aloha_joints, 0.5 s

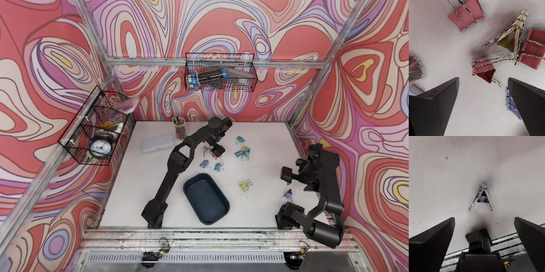R joints -22 60 55 -85 0 -1, 124 -356 134, -1 0 -100, -36 -93 0, 71. L joints -39 133 122 -77 -20 8, 392 59 81, 24 24 -94, -69 -64 -34, 59. Camera -206 81 883, 64 0 -76, 1 -100 1
[-0.684, 2.327, 2.124, -1.337, -0.343, 0.135, 0.68, -0.390, 1.043, 0.958, -1.489, 0.003, -0.016, 0.83]

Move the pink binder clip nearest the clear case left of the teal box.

[-0.662, 2.328, 1.997, -1.192, -0.344, 0.161, 0.65, -0.390, 1.043, 0.958, -1.489, 0.003, -0.016, 0.83]
